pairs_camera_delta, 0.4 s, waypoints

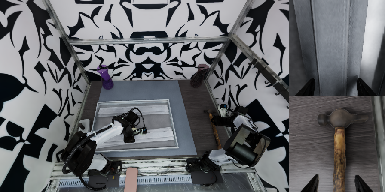R 520 181 885, -6 18 98, 99 12 4, 52. L -85 284 844, 16 58 80, 8 80 -59, 61. Camera 880, 0 -60 -80

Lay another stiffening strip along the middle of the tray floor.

R: position x=+0 y=+0 z=+0 grip=+1 | L: position x=+3 y=+0 z=+5 rotation rx=+0.3 ry=+0.4 rz=-0.3 grip=+1
